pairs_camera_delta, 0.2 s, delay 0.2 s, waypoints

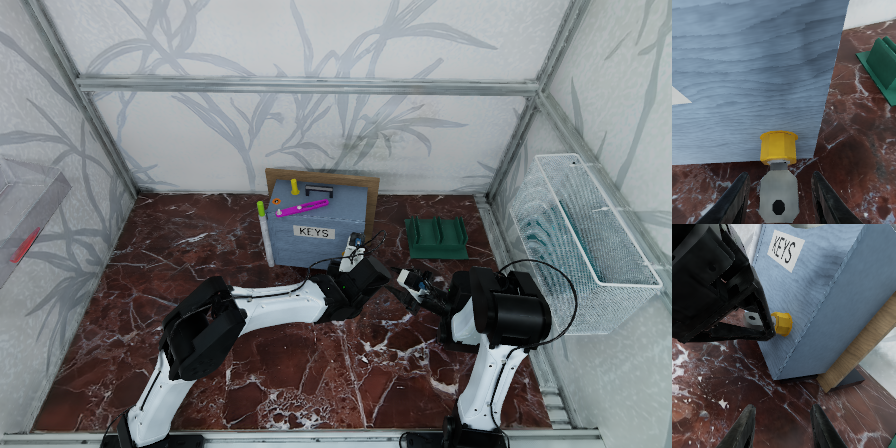R 136 133 945, -81 -38 45, 50 -84 20, 37. L 29 105 946, 2 -30 95, 98 19 4, 45. Camera 902, 2 -65 -76

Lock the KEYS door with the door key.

R: position x=+0 y=+1 z=+1 rotation rx=+0.1 ry=-0.1 rz=+0.0 grip=+1 | L: position x=+0 y=+3 z=-6 rotation rx=+0.1 ry=-0.6 rz=+0.2 grip=+1
